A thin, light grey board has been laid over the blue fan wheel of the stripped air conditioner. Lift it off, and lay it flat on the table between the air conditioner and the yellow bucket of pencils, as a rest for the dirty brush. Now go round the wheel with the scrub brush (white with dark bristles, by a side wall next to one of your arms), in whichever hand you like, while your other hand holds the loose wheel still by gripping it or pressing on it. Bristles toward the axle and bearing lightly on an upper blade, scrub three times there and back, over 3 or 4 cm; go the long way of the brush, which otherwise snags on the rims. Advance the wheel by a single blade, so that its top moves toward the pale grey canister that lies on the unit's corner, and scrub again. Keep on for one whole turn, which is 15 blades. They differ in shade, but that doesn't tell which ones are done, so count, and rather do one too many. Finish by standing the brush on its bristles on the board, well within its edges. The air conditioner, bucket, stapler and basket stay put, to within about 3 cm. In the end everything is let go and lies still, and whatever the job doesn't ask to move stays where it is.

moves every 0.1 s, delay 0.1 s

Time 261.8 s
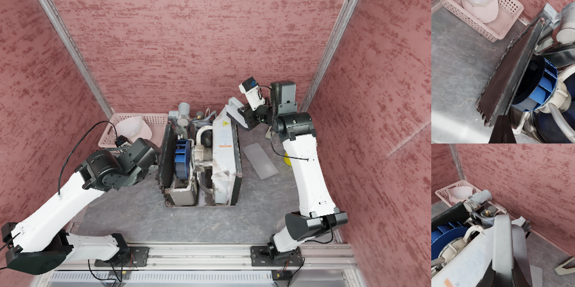C552 R523619383449545573579491561015 L439646342493575566582467546000

R552535529503517495490 L488496499500502505500
R543545528500513498490 L491495499501501504500
R536549527499510500490 L491494499501501503500
R528554525498507502490 L491494499502500503500
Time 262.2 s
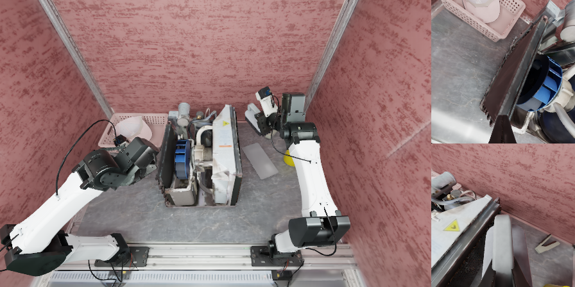C552 R540633389465550579588489546015 L438646341493576564584469545000

R523556523498505503490 L491494499502500503500
R518556521499503505490 L492494500
R515556520499502507490 L493495501
R513560520499501508490 L495496502
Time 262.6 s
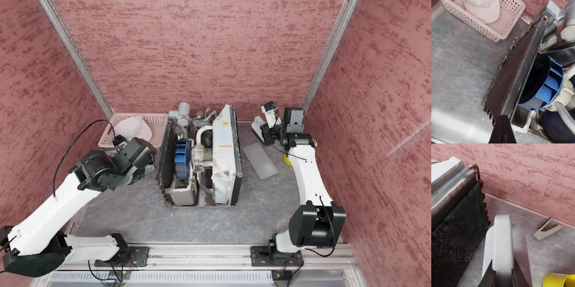C552 R549654393470555578591493541015 L437646341493576564585470544000

R512564520498500509490 L497496502
R511568519498500509490 L498496501
R510569518498500510490 L499497501
R508564515500500509490 L500497501
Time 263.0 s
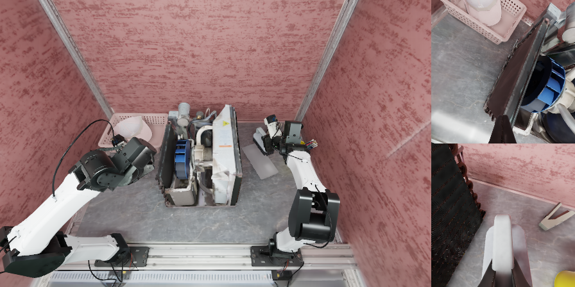C552 R554675395468558575592501539015 L436645341491575565585472545000

R506559514501500508490
R502549512503499506490
R500541511503499505490
R499528510504499504490
